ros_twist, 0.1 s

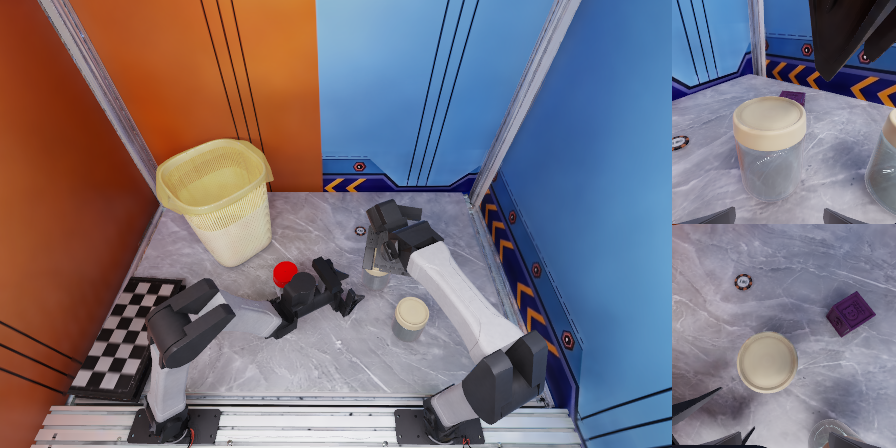R 306 -195 186, 53 -9 -84, -19 -98 -2, 74. L 322 -115 66, 53 -83 -18, -84 -54 0, 74. Camera -126 -67 881, 64 0 -77, 0 -100 0

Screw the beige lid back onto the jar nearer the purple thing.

finished: true
